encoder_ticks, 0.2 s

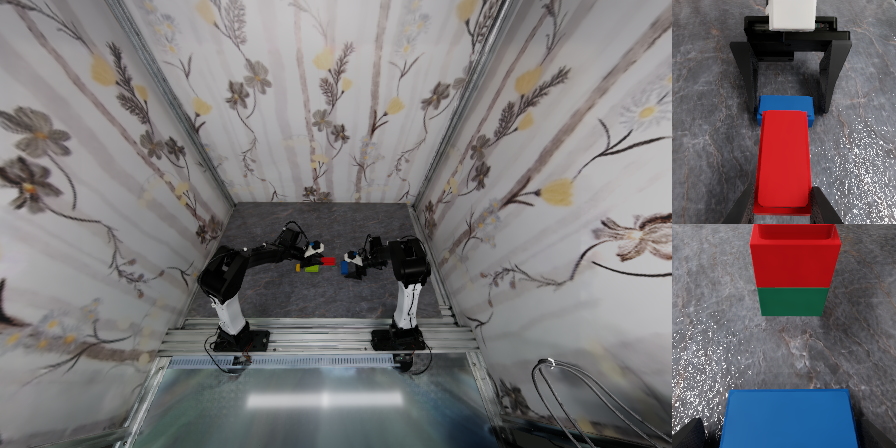R joints 7 116 53 -16 -60 -76, 310 -118 14, -2 86 -50, 100 1 -3, 83. L joints -26 107 58 -3 51 43, 316 7 86, 0 -86 -51, -100 -1 1, 30. Camera -127 -53 900, 63 -1 -78, -1 -100 1
2127,3363,2653,1861,1369,1182,83,1757,3270,2713,2018,2623,2538,30

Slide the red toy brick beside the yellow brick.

2105,3326,2685,1749,1354,1142,82,1757,3270,2713,2018,2623,2538,0
